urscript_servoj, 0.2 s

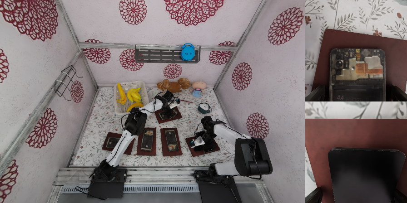R joints 4 83 40 -52 -2 -100, 190 -286 22, -6 1 -100, 97 25 -5, 91. L joints -37 150 130 -45 13 23, 457 -86 22, 20 -43 -88, -90 -44 1, 92. Camera -135 67 876, 64 -1 -77, 1 -100 2
servoj([0.0746, 1.4406, 0.6973, -0.9126, -0.0310, -1.7388]) # right
rq_move(3) # right
servoj([-0.6395, 2.6093, 2.2683, -0.7904, 0.2246, 0.4005]) # left
rq_move(1) # left

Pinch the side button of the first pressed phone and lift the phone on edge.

servoj([0.0746, 1.3722, 0.6853, -0.8600, -0.0461, -1.7444]) # right
rq_move(0) # right
servoj([-0.6383, 2.6116, 2.2732, -0.7974, 0.2269, 0.4008]) # left
rq_move(0) # left
